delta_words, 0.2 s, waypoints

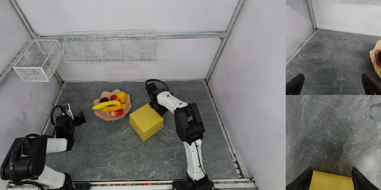R 104 836 563, 17 94 31, 67 12 -73, 67. L -421 781 499, -23 31 92, 97 0 24, 97. Camera 892, 0 77 63, 100 1 0

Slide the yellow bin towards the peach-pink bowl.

R left 20 up 14 near 23 tipaway 2 cw 1 tipleft 1 close 1 L right 0
